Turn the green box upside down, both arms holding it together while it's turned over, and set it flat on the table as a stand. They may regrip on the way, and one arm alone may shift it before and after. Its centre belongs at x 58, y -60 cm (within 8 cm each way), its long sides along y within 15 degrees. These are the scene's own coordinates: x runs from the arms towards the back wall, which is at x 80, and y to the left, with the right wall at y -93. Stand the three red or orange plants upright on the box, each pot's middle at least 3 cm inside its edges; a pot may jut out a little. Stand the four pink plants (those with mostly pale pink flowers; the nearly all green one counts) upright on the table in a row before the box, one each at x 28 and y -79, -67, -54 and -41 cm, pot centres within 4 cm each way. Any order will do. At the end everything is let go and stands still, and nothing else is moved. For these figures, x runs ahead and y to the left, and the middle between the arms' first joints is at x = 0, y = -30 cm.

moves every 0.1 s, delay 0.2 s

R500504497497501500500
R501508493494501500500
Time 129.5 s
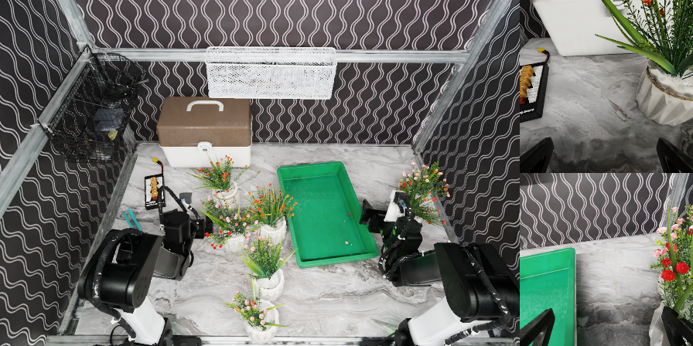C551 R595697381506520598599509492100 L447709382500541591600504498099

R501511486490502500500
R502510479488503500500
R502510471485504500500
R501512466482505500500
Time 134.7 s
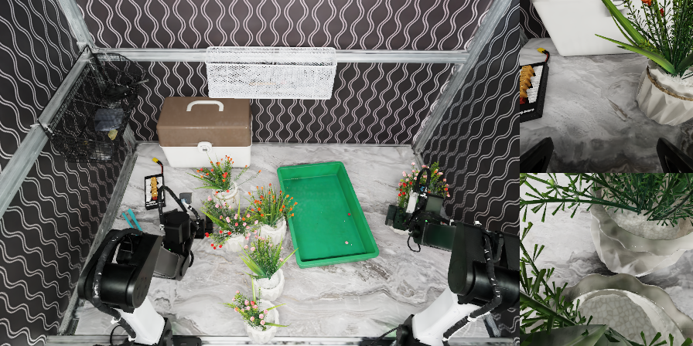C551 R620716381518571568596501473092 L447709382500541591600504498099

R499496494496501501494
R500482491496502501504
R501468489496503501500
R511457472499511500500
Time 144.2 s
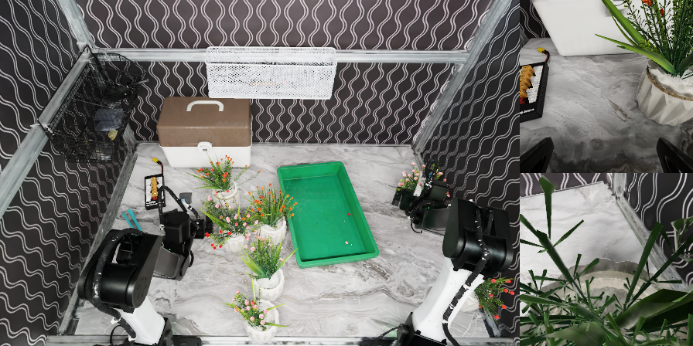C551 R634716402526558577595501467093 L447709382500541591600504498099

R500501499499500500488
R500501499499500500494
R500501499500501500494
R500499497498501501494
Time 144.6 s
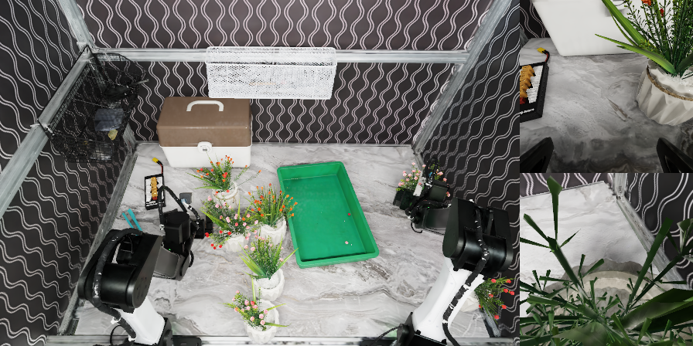C551 R634716402526558577595501468091 L447709382500541591600504498099

R499497495497501501504
R500484493496502501500
R502471491496504501500
R508454478498515501500
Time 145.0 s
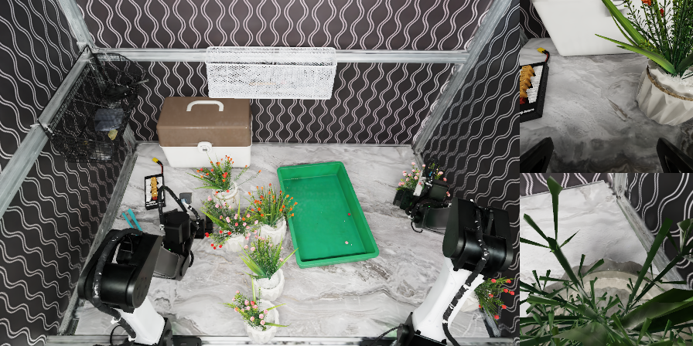C551 R634716402526559576595501468091 L447709382500541591600504498099

R515437469502526499500
R520439455507538496500
R522453443510546494500
R517478431507550495500
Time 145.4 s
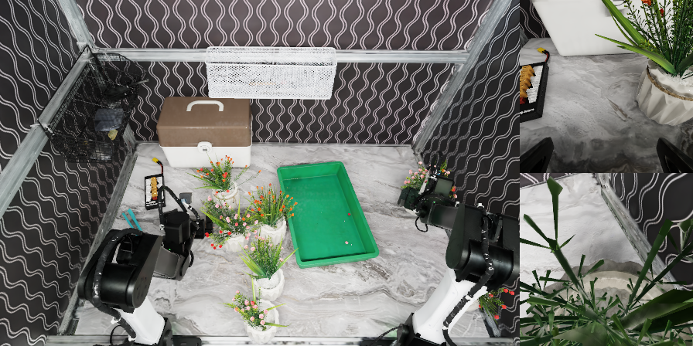C551 R637706393538564567587499451091 L447709382500541591600504498099

R516494424504551497500
R517493424504552496500
R517485424506552494500
R516482434508547492500
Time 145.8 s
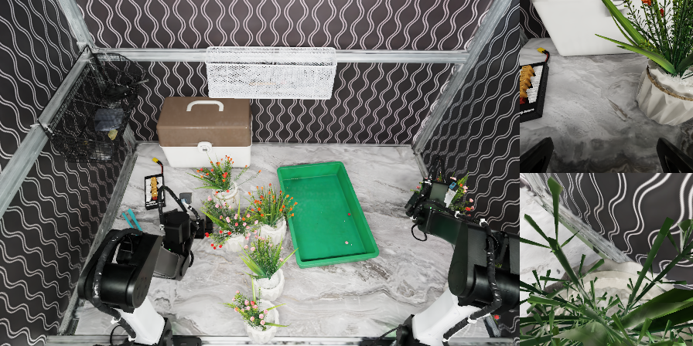C551 R639706374563565542558496419091 L447709382500541591600504498099

R515484441509543492500
R512497456508533492500
R510507470508524492500
R508516482506515493500
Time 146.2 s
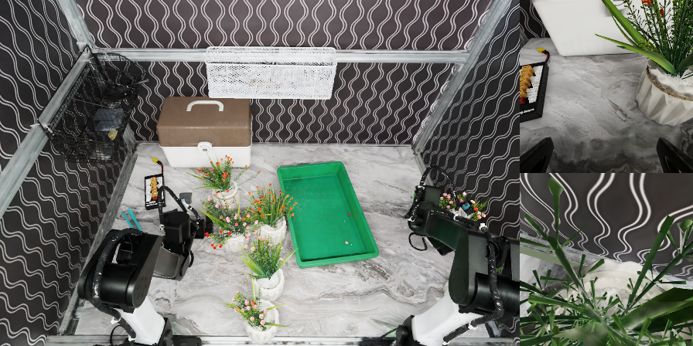C551 R641706358576563516522498403091 L447709382500541591600504498099

R506525487502509494500
R505518490501506494500
R504509493501504493500
R505498495502504492500
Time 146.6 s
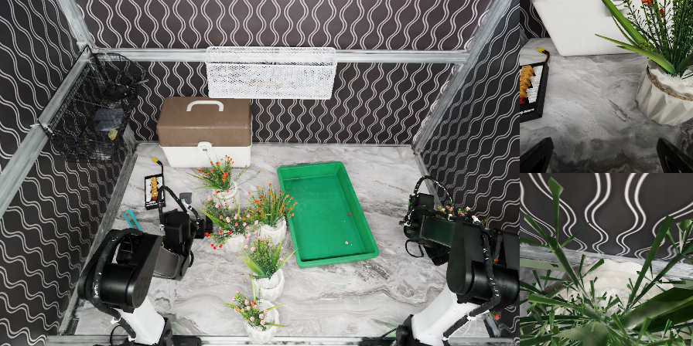C551 R641716354577563509513497401091 L447709382500541591600504498099

R504497494501503494500
R503497492500503495500
R503497492500503495500
R502497492499503495500
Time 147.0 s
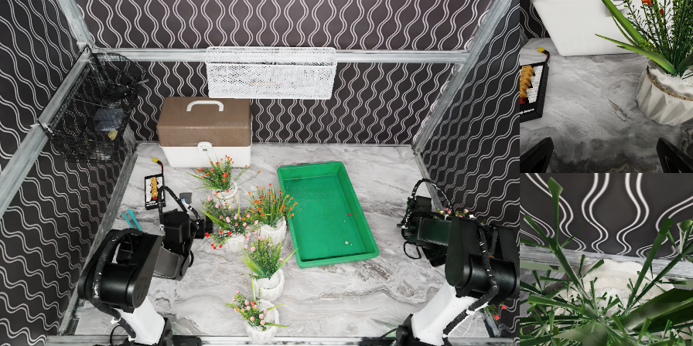C551 R642716355579561510512500401091 L447709382500541591600504498099

R502497492499503495500
R502497492499502496500
R502497494499502496500
R501497497
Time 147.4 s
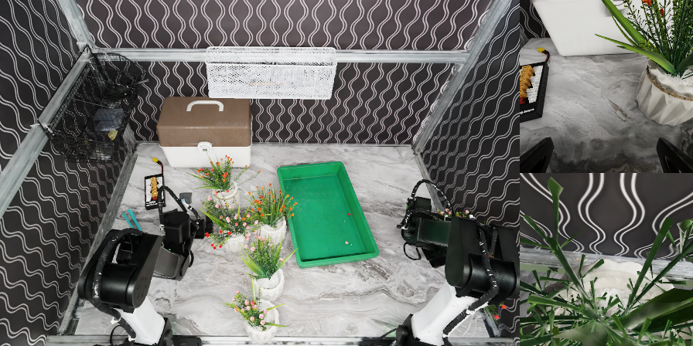C551 R643716354580559508510499401091 L447709382500541591600504498099

R501497499
R500497500
R500498501
R500498501
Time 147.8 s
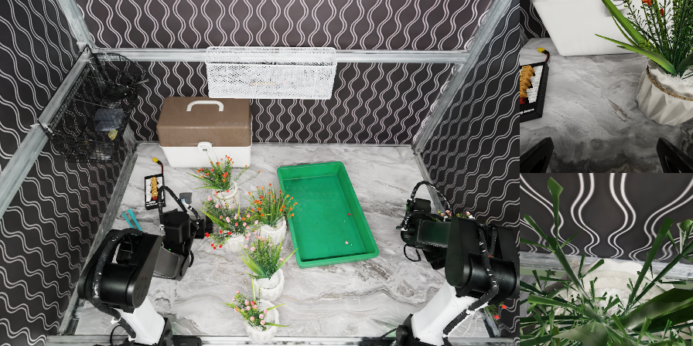C551 R643716353582558507509499400091 L447709382500541591600504498099

R499498501
hold
R500499501
R500498501
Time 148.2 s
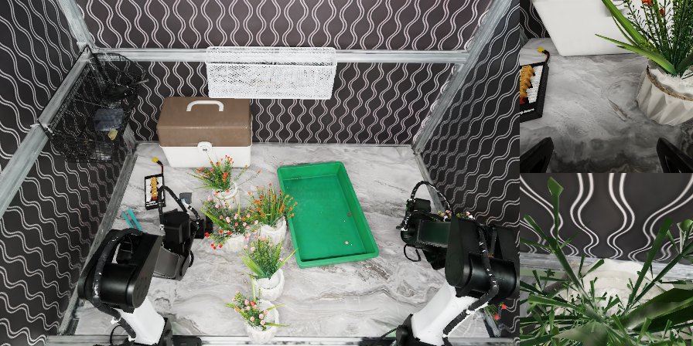C551 R643716353582557507509498400091 L447709382500541591600504498099

R500498501
hold
R500499501
R501498501501500500514
R501498501501500500509
R500498501501500500507
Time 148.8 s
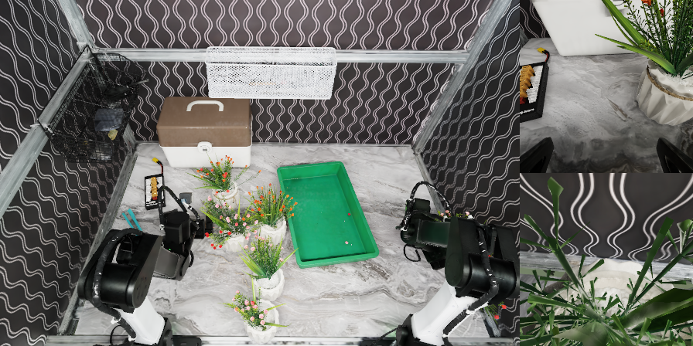C551 R643716353582557506509498400092 L447709382500541591600504498099

R499500501
R495501498500500502500
R490501495499501503500
R480497491498502503500
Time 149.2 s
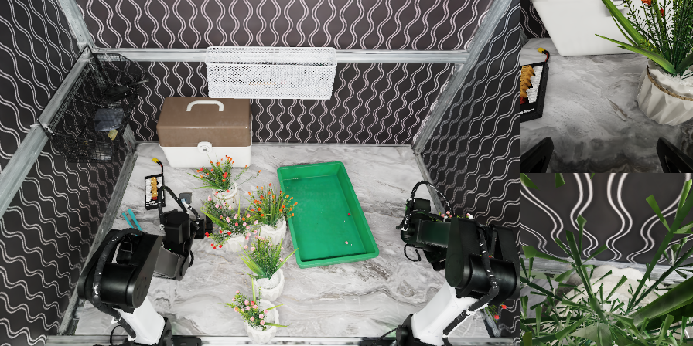C551 R643715352583556506509498400098 L447709382500541591600504498099

R471492487497503502500
R462486486497503501500
R457483482497504501500
R450482483494501502500
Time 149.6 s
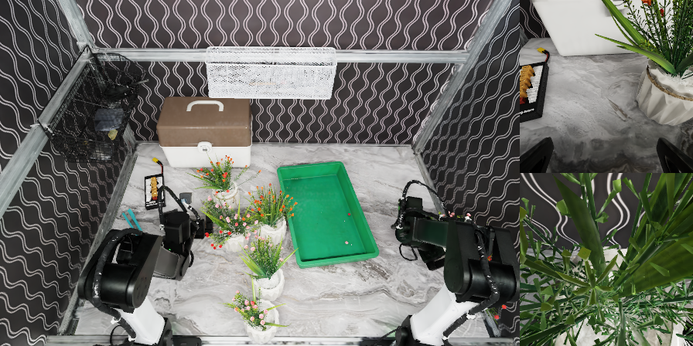C551 R635712352582557507509499400098 L447709382500541591600504498099

R446482484492499503500
R446486490486486507494
R448490494481474512494
R459497494477467516490
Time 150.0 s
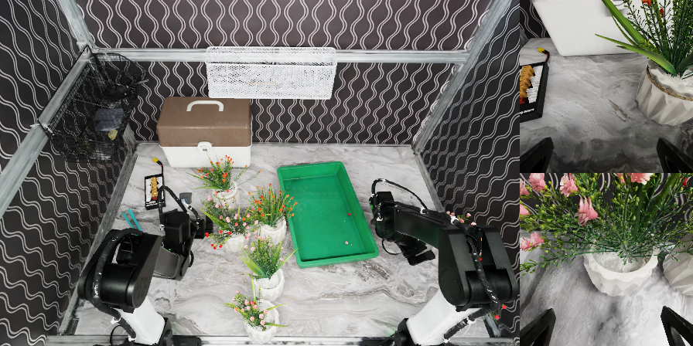C551 R617704355580558514517500401097 L447709382500541591600504498099

R465501498476462518493
R468508497473458518489
R466513496472454519492
R465514497472452520489
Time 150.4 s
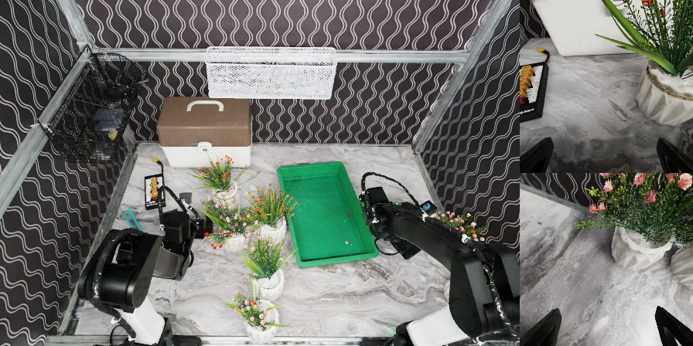C551 R607699355565571529548492412084 L447709382500541591600504498099

R464513497473452521493
R464510497474452521489
R462505499475452522492
R462501500477452523489
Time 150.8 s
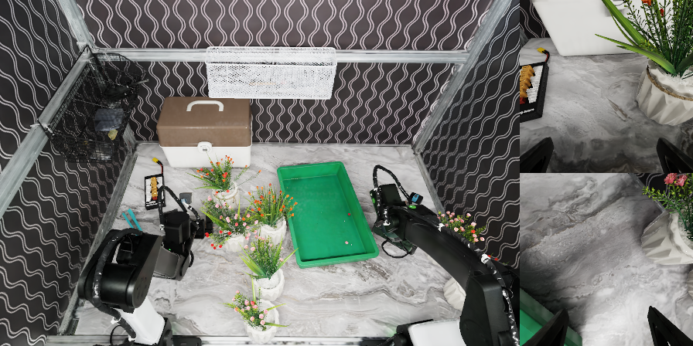C551 R599699354538587532581486443071 L447709382500541591600504498099

R462502498477453523493
R465506496477456522490
R466507494478459521493
R472506494481467518493
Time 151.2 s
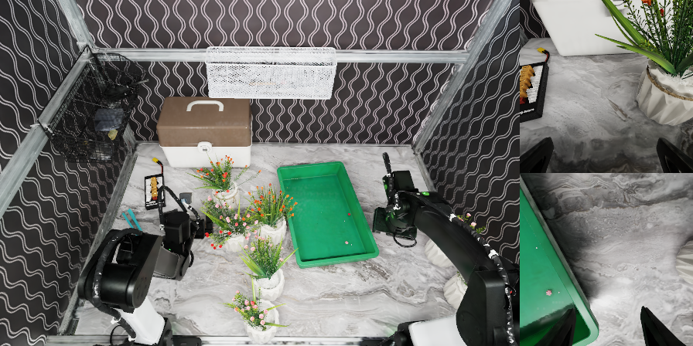C551 R592696358510596527598495481058 L447709382500541591600504498099

R476505494484473516500
R481505495488481513500
R486505496491488511500
R489505494493493509500
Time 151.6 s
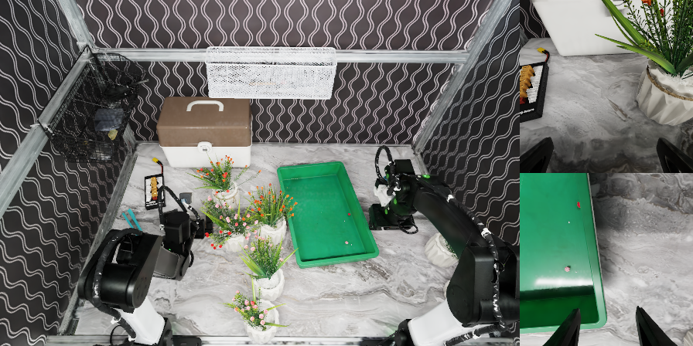C551 R588695359495599515600504508051 L447709382500541591600504498099

R491505494494495508500
R492506494494497507500
R492506495494498507500
R493505496495498507500
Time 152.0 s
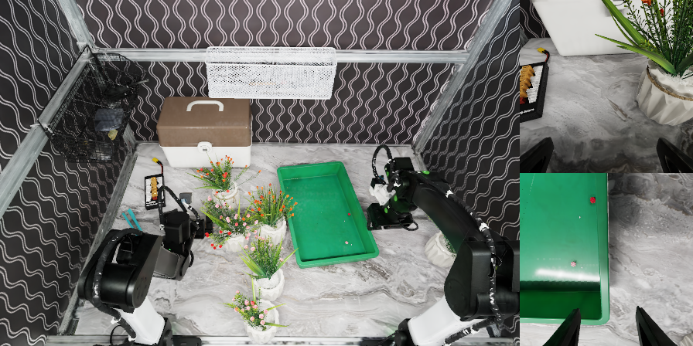C551 R587695359492599513599506513051 L447709382500541591600504498099

R493506496495498507500
R494505496496499505500
R494503497497499504500
R496500499
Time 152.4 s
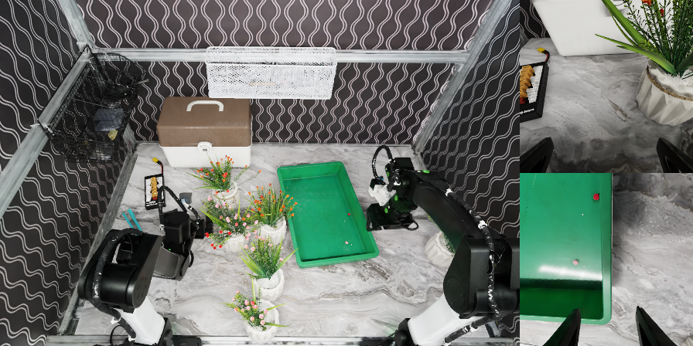C551 R587696359488599510599510514051 L447709382500541591600504498099

R498500500
hold
hold
hold
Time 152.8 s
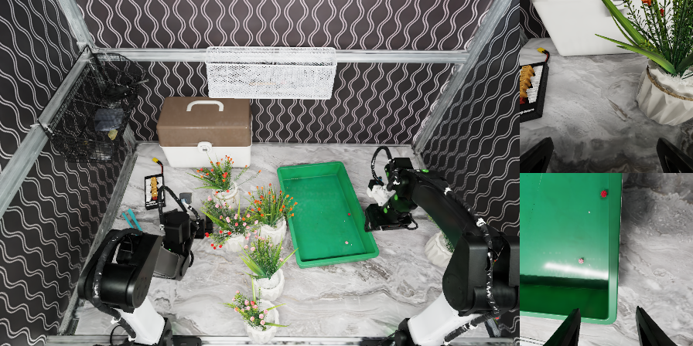C551 R585696358486599508598513514051 L447709382500541591600504498099

hold
R502506503502500499500
R502511506503500499500
R503527506503500499500
R504541504503500499500
R503549502502501499500
R501548503502501500500
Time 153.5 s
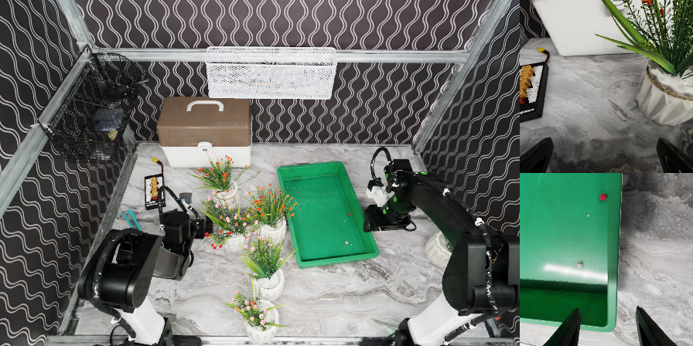C551 R586702359486599509598513514051 L447709382500541591600504498099

R499535504502500500500
R499525503501500500500
R499513503
R499507501
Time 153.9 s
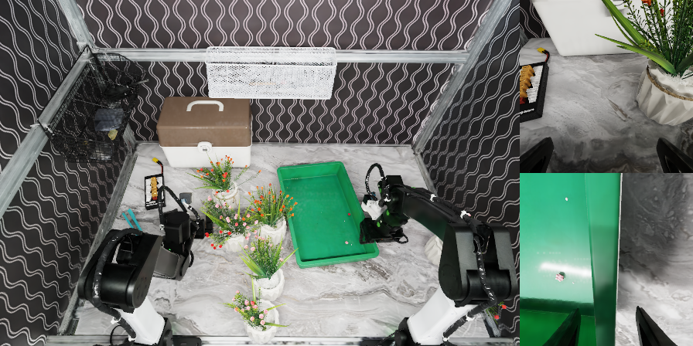C551 R586715357486599507598513514051 L447709382500541591600504498099

R499505499
R499505498
R499505497
R499505496
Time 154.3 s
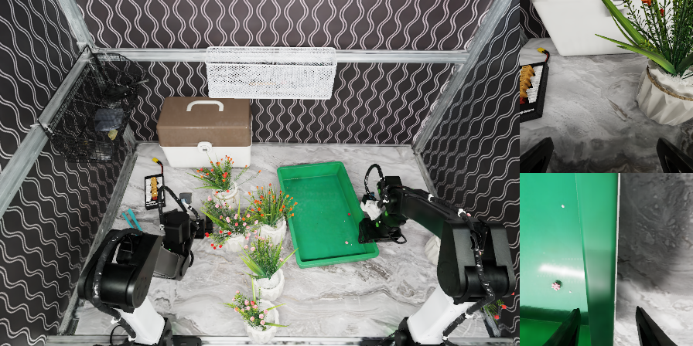C551 R586715359486599508598513514051 L447709382500541591600504498099

R499504497
R499502498
hold
hold
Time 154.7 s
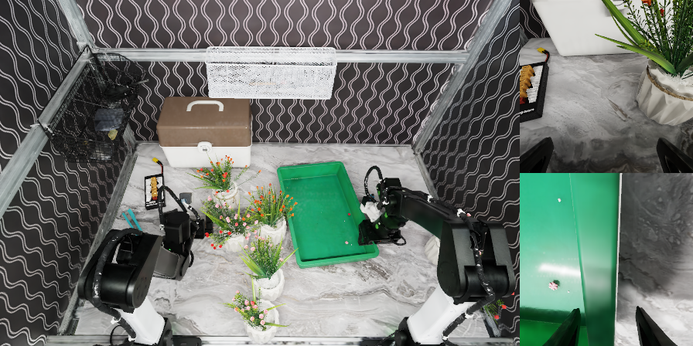C551 R586716358486599508598513514051 L447709382500541591600504498099

hold
hold
R500499500500500500460
R500499500500500500460
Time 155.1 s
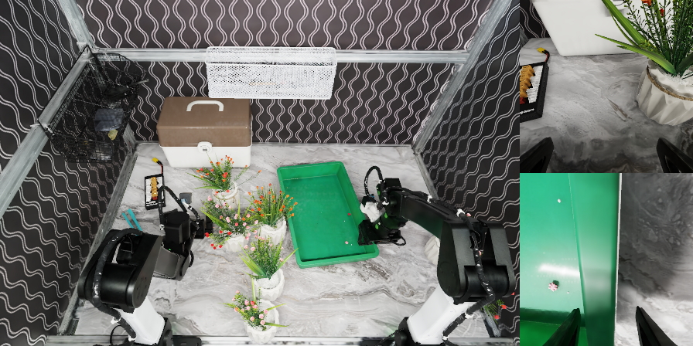C551 R586717358486599508598513514051 L447709382500541591600504498099

R500499500500500500467
R501499500500500499487
R501500500500500499490
R501500500500500499490
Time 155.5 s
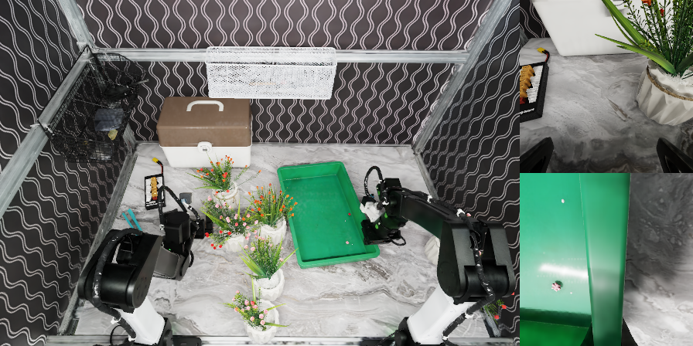C551 R586717358485599508598514514010 L447709382500541591600504498099

R501500500500501499490
R503495498499499499490 L500501498498500500500
R505491496497497499490 L500501496495500501500
R512477500497492500490 L501493494493501501500
R517465504496487500490 L502482493493501501500
R532459515498479501490 L505464495494503501500
R541460525500472503490 L508454495493504502500
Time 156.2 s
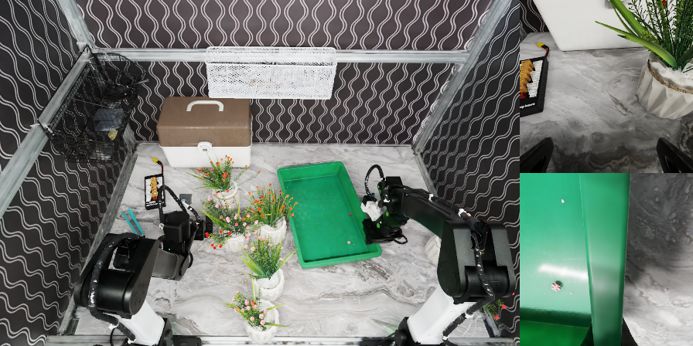C551 R589712357487599504598512517010 L447708380500545589600504498099

R550467531502466505490 L521446494492510503500
R553475531501462506490 L532443492491516504500
R549480529500459506490 L553455488489526506500
R545482526499456507490 L569467485488534507500
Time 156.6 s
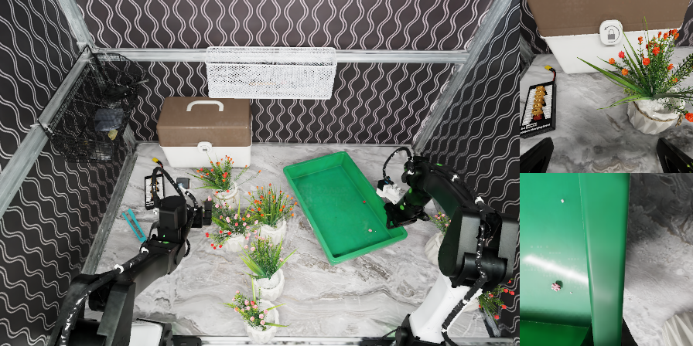C551 R608703369487599502592511538010 L452685382505542590600505492099

R532481521499453507490 L582487482486540509500
R521480516500450507490 L587498480486542509500
R494482498499448506490 L588508480486543510500
R472483483498447506490 L587511478486543510500
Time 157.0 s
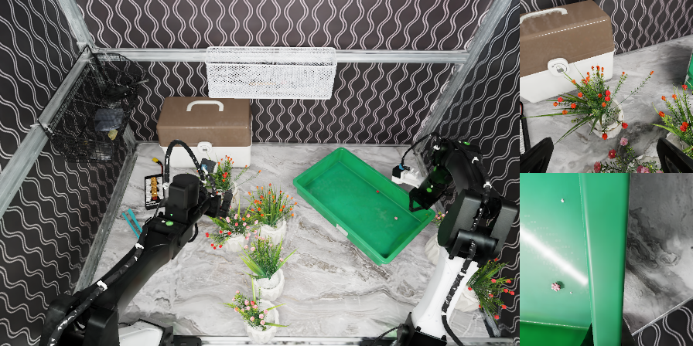C551 R626699382488599499570509571010 L476673380533549581590509457099

R458485467496450506490 L585508478487543510500
R450480463497452506490 L584505477487544509500
R455473465499461505490 L583503477488544508500
R463471471501468505490 L580505475487543508500
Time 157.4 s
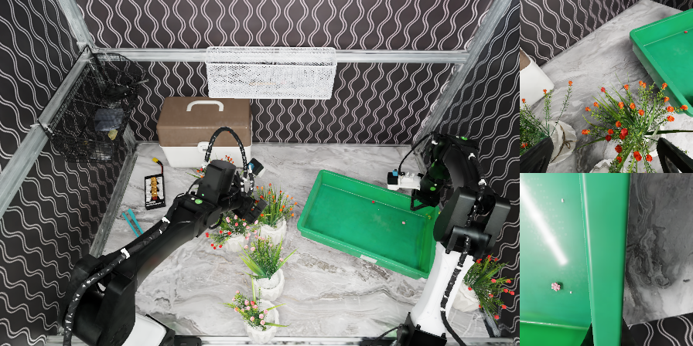C551 R619700378489599489530514594010 L504675376557562554563509423099

R474477477501478504490 L573506475487540508494
R479484479499485504490 L566506475487537508494
R485488484498491504490 L554505477489531507483
R488488487498495504490 L544505479490526506486
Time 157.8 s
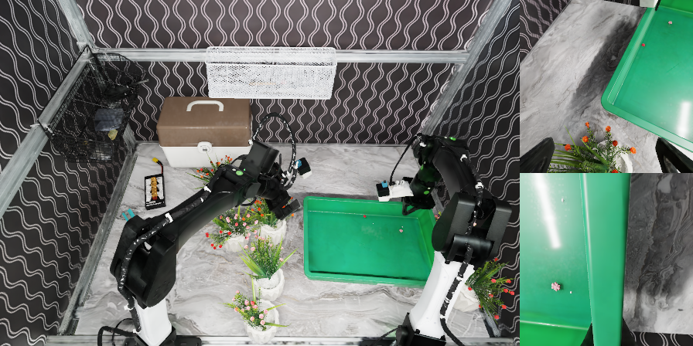C551 R612695373491599488505512599010 L531675374568570523528505404094

R490487489498497504490 L530505481492520505474
R490487488498497504490 L522505485493516503481
R490487488498498504490 L513505488494511502478
R490487488498498504490 L510504491495508501487
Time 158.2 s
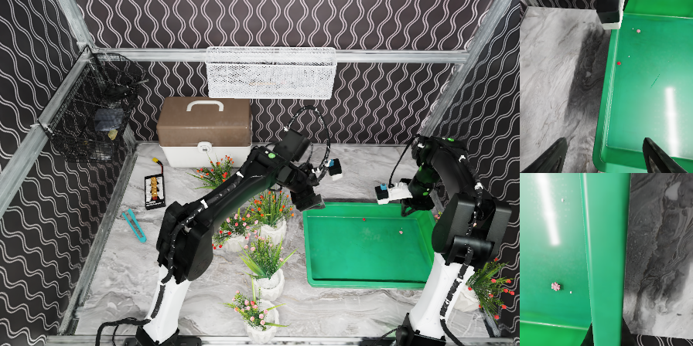C551 R611695373491599488503512599010 L545675372568573507507502400063

R490488488498498504490 L506504491495505501493
R490490489498499504490 L504503491496504501500
R492495492497499503490 L502503491496504501500
R495499495498500503490 L502503492496504500500
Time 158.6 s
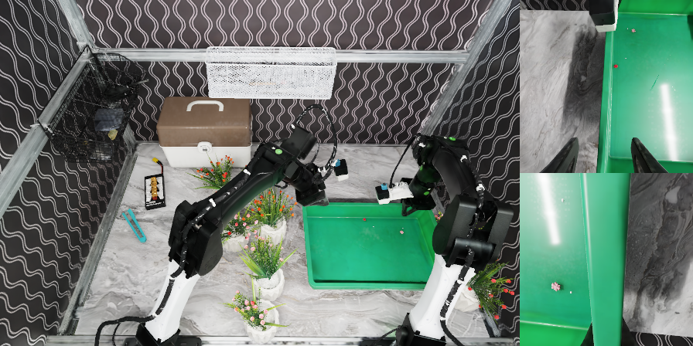C551 R610693372490599488501512599010 L547675372568573503503501400051

R497502498 L502503493496503500500
R499502500 L502504493496503500500
R501502501 L502504494497502500500
R501502501 L501502495
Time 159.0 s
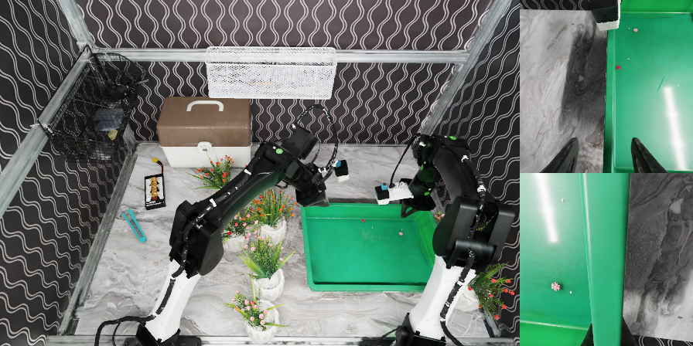C551 R609692370488598487500513599010 L547675371568574501502500400051

R501502501 L501500497
R501502501
R501502501
R501502501
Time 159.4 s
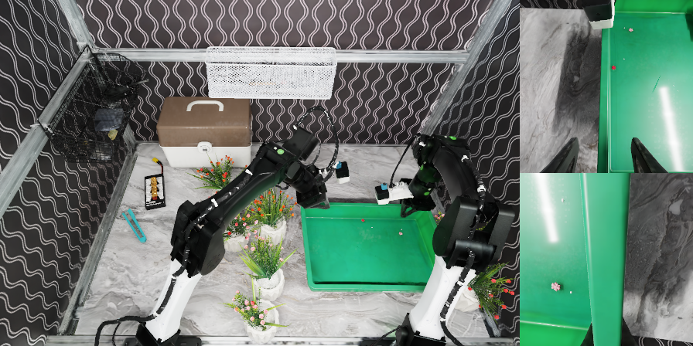C551 R609692370488598487500513599010 L548676370568574499500498400051

R501502501
R501502501
R501502501
R501502501 L496507499498500503500
R501502501 L491515498496500506500
L488530501493500510500
L487543506491500513500
L497548507492499510500
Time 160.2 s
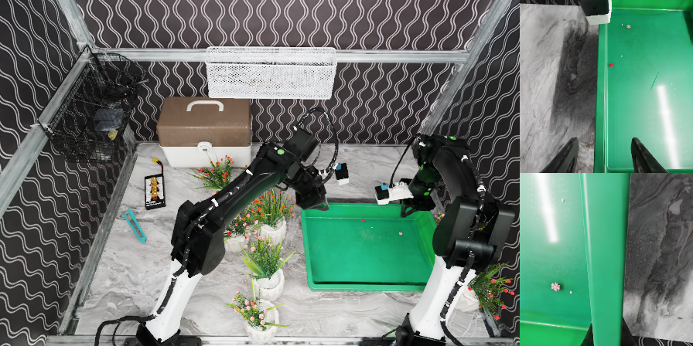C551 R609692370488598487500513599010 L547679369565576496500495400051

L504548506495499508500
L505535503497498505500
L505525501499499504500
R499500498 L502518502500498503500
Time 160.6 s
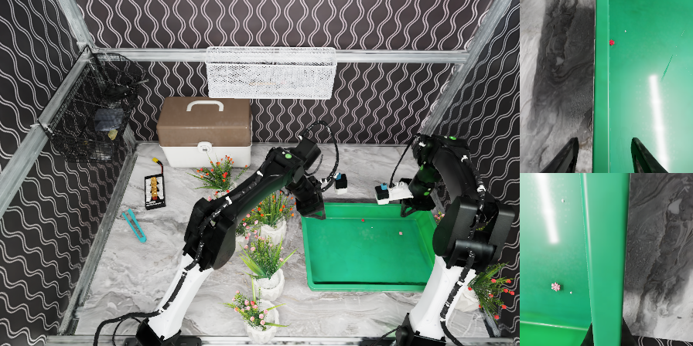C551 R609692371489599488500512599010 L548692370559580489499487401051

R499500498 L500516501500498504500
R499500498 L498514502500498504500
R499500498 L496512503499497504500
R499500498 L496512503499497504500
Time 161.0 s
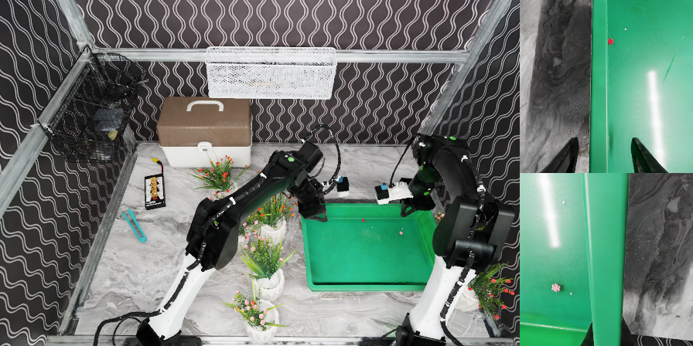C551 R609692371489599488500512599010 L549693369560580489498488401051

R499500498 L496512503499497503500
R499500498 L496511503500498503500
R499500498 L497510503500498503500
R499499498 L497506502
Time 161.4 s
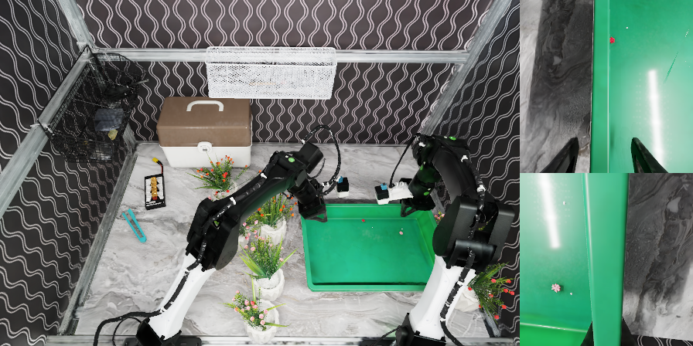C551 R609692371489599487500513599010 L549695369559580489500487401051

R499499498 L498504501
R499499498
R499499499
hold
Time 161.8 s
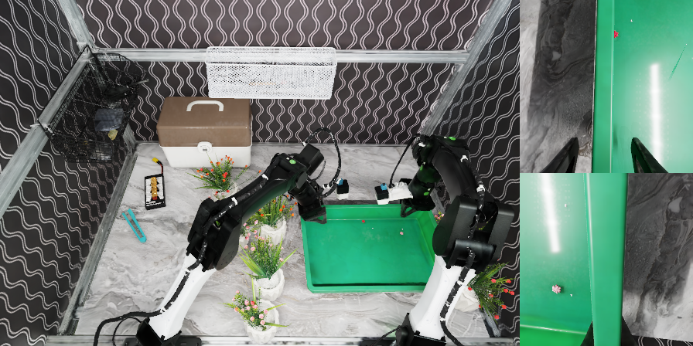C551 R609692371488598487500513599010 L549696369557581490501487401051

hold
hold
L500499500500501500460
L500499500500501500460
L500499500500501500468
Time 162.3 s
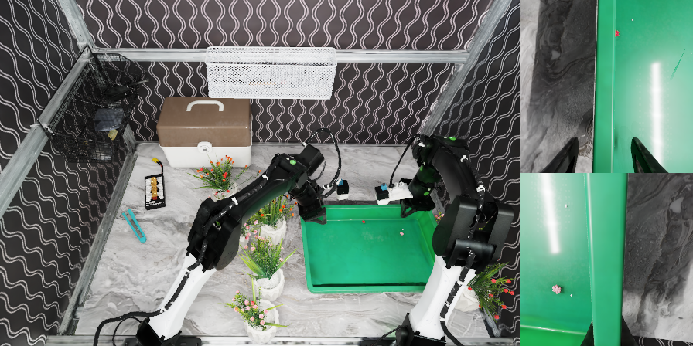C551 R609692370488598487500514599010 L549696369557582490501487401033

L500497499500501499486
R500500502 L500497499500501499487
R500500502 L500497499500501499487
R500500502 L500497499
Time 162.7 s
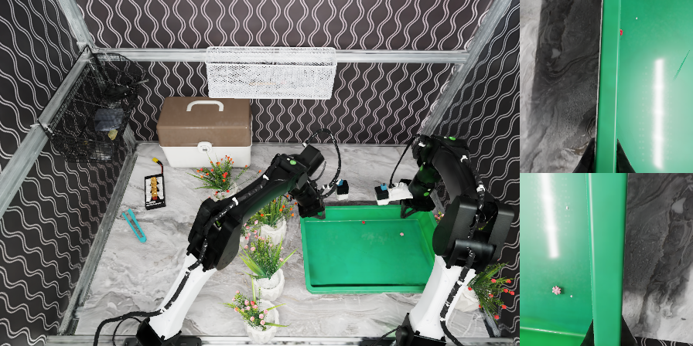C551 R609692370488598486501515599010 L549697369557582490502487401014

R501496506506499500490 L501488503505501499490
R501493510510498500490 L501479506510501499490
R500483513520498500490 L502468510521500499490
R500470515530498499490 L504456513531500498490
R502450515542498499490 L504437513543500497490
R503435518551497498490 L505423514552500496490
R503430521557497498490 L505419514557500496490
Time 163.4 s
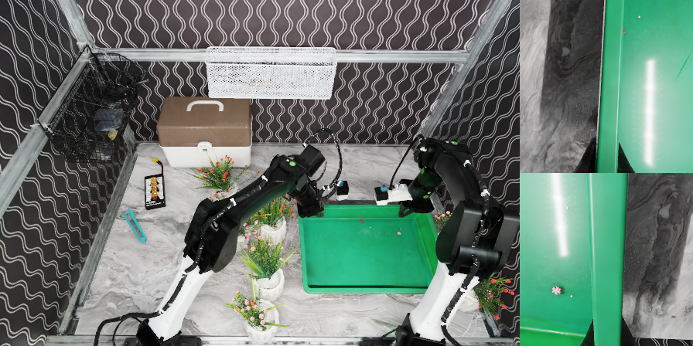C551 R607689370486599503502497600010 L547693371554584505502504400014

R503430524559497498490 L504419514560500496490
R502432526560497498490 L504423513560500497490
R502431527561496497490 L504423512560500497490
R502432525560497497490 L503426510559500496490
